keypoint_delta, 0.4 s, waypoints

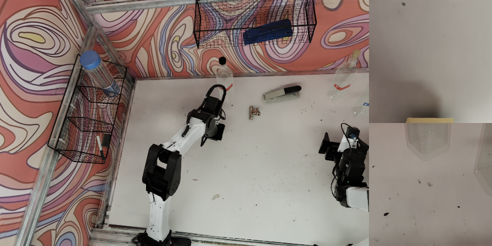R 362 979 383, 22 37 91, 97 1 -24, 93. L -91 1035 465, 7 97 22, 94 0 -33, 22. Camera 1064, -19 88 45, 98 21 0

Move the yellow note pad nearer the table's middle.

R500500500 L596479454478496526495496504
